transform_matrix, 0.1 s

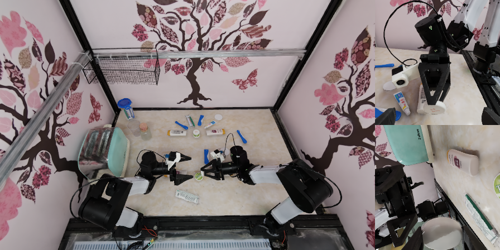R 220 -13 104, -1 96 -27, -17 -27 -95, 39. L 213 60 167, 5 -100 -4, -100 -5 6, 89. Camera -127 63 881, 64 0 -77, -1 -100 -1
right matrix: 0.985 -0.173 -0.007 0.220 -0.041 -0.272 0.961 -0.013 -0.168 -0.947 -0.275 0.104; gripper: 0.039
left matrix: 0.060 -0.997 0.052 0.213 -0.038 -0.054 -0.998 0.060 0.997 0.058 -0.041 0.167; gripper: 0.089

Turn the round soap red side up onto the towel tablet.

right matrix: 0.999 -0.044 0.003 0.203 -0.004 -0.033 0.999 -0.012 -0.044 -0.998 -0.033 0.170; gripper: 0.024
left matrix: 0.007 -1.000 0.017 0.205 -0.006 -0.017 -1.000 0.060 1.000 0.006 -0.006 0.179; gripper: 0.090
